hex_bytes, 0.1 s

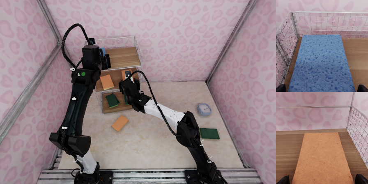R -65 609 603, -17 20 96, 98 -1 18, 77. L -218 437 598, -17 34 93, 98 0 18, 84. Camera 894, -1 77 64, 100 1 0

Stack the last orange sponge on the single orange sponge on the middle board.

8027FE7A88097FF7FC2A17F08047BA80080080015C
